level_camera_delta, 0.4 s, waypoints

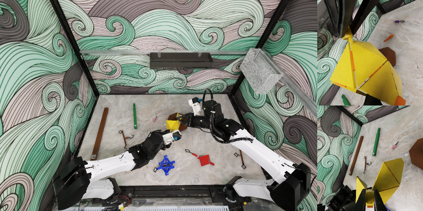R 116 608 434, -73 49 48, 66 68 31, 12. L 54 676 405, 50 30 81, 49 68 -55, 0. Camera 876, 0 76 65, 100 -1 0

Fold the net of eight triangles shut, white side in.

R486503517489491522488 L477499484492519475500
